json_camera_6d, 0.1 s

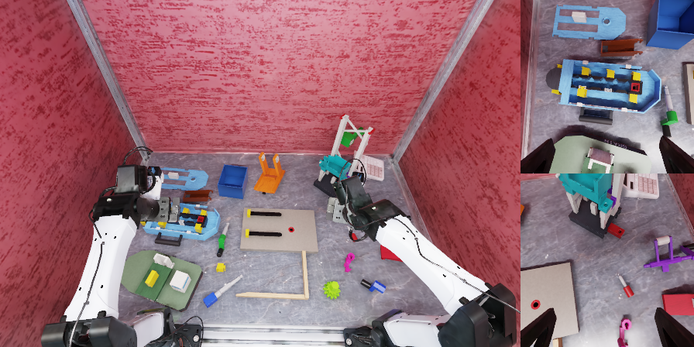R 274 114 820, 19 4 98, 97 14 -19, 93. L -293 106 785, 0 14 99, 100 1 0, 97. Camera 898, 1 -65 -76
{"right": {"position": [0.274, 0.114, 0.820], "rotation": [0.147, -0.989, 0.013, 0.971, 0.142, -0.195], "gripper": 0.093}, "left": {"position": [-0.293, 0.106, 0.785], "rotation": [0.015, -0.990, 0.141, 1.000, 0.014, -0.004], "gripper": 0.097}}

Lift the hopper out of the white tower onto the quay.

{"right": {"position": [0.272, 0.076, 0.847], "rotation": [0.220, -0.964, -0.153, 0.925, 0.256, -0.281], "gripper": 0.092}, "left": {"position": [-0.293, 0.106, 0.785], "rotation": [0.015, -0.990, 0.140, 1.000, 0.014, -0.004], "gripper": 0.097}}
